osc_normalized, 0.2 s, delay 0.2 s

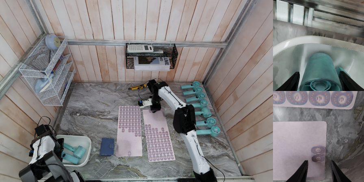R 468 -107 27, 1 5 -100, 100 6 1, 46. L 167 458 42, 7 17 -98, 98 17 10, 71. Camera -93 48 896, 64 -3 -76, -2 -100 3

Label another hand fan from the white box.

[0.003, -0.004, 0.001, 0.000, 0.000, 0.000, 0.03, 0.002, 0.002, 0.000, 0.000, 0.000, 0.000, -0.49]
